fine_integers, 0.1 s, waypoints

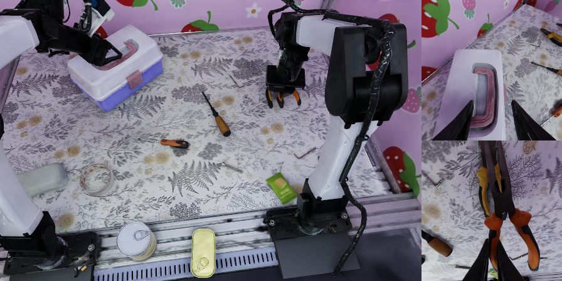R 356 -308 74, 5 0 -100, -24 -97 -1, 12. L 491 157 175, 46 -53 -71, -75 -66 0, 60. Camera -132 -45 697, 50 -6 -86, -12 -99 0
35599,-30817,7418,-31092,3806,-792,1206,49109,15719,17510,24066,-10941,9895,6005

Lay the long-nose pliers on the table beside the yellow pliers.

38477,-36631,7720,-31156,4191,-1936,0,49161,15732,17418,24079,-11043,9970,5944
